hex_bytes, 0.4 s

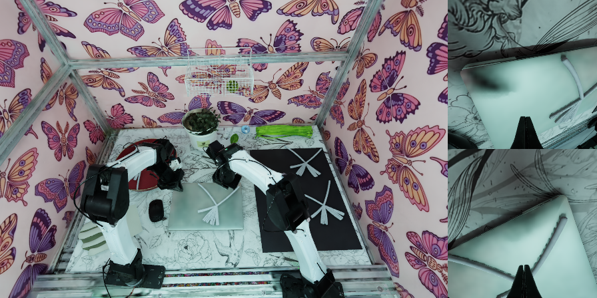R -5 822 449, -7 100 5, 88 8 -47, 0. L -195 826 440, 39 91 -13, 92 -39 1, 0. Camera 881, -1 78 62, 100 2 0

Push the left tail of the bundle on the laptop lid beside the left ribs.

81480F8007F380481BFE86889C09556FF7208B4FFF
